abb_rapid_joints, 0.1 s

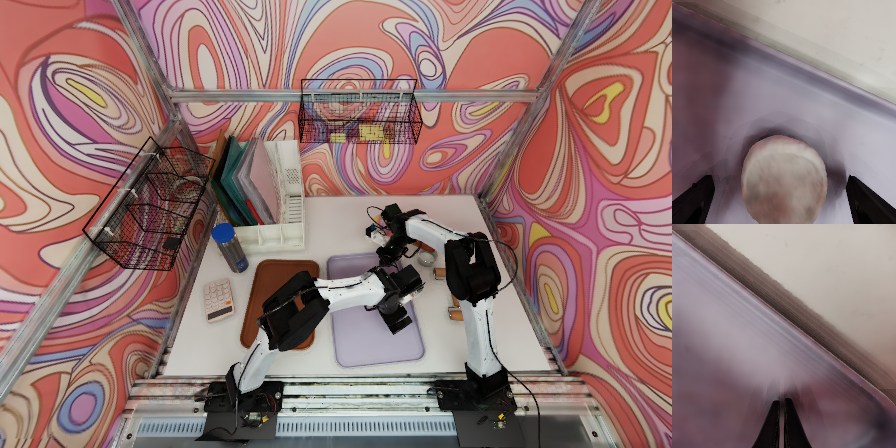R joints 22 129 98 -55 -13 -19, 403 -106 17, 1 24 -97, 66 -73 -17, 5. L joints -62 123 90 -42 0 1, 222 -107 21, 13 -24 -96, -88 -47 -1, 92. Camera -128 59 870, 64 0 -77, 0 -100 -1
T_ROB_R: MoveAbsJ [22.4,128.9,98.0,-55.2,-12.7,-18.8], vmax, fine, tool0;
T_ROB_R: g_MoveTo 4.5;
T_ROB_L: MoveAbsJ [-62.2,122.6,90.5,-42.0,0.2,1.3], vmax, fine, tool0;
T_ROB_L: g_MoveTo 92.0;

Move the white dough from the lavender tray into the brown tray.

T_ROB_R: MoveAbsJ [22.9,130.7,97.0,-53.3,-13.6,-19.1], vmax, fine, tool0;
T_ROB_R: g_MoveTo 4.3;
T_ROB_L: MoveAbsJ [-62.1,122.6,89.5,-39.9,-0.1,1.0], vmax, fine, tool0;
